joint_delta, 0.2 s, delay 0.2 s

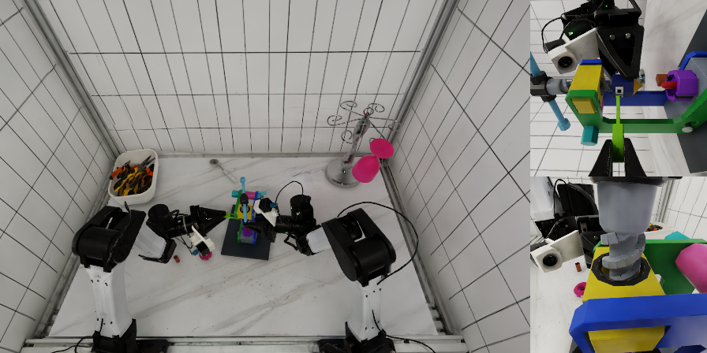R joints 22 113 45 51 -53 -13, 349 -10 116, 21 96 -17, 98 -21 1, 28. L joints -12 120 39 81 62 90, 363 78 127, 28 -96 1, 0 -1 -100, 9. Camera -126 -65 893, 65 0 -76, 0 -100 -1

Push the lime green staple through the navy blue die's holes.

R500496501513494503472 L500506501505497502491
